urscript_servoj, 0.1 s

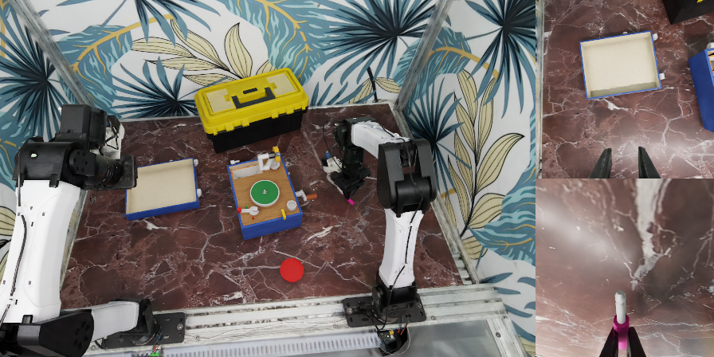R joints 4 121 89 -73 2 -25, 332 -282 36, -27 -4 -96, 48 -87 -9, 10. L joints -6 73 92 -80 -3 -5, 273 286 302, 48 0 -88, 0 -100 0, 24. Camera -139 -7 882, 55 -3 -84, -8 -100 -1
servoj([0.0769, 2.1084, 1.5494, -1.2667, 0.0273, -0.4335]) # right
rq_move(228) # right
servoj([-0.0994, 1.2695, 1.6110, -1.3968, -0.0457, -0.0946]) # left
rq_move(189) # left

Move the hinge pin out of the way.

servoj([0.0769, 2.1086, 1.5504, -1.2667, 0.0273, -0.4334]) # right
rq_move(255) # right
servoj([-0.0986, 1.2761, 1.6114, -1.4004, -0.0446, -0.0970]) # left
rq_move(190) # left
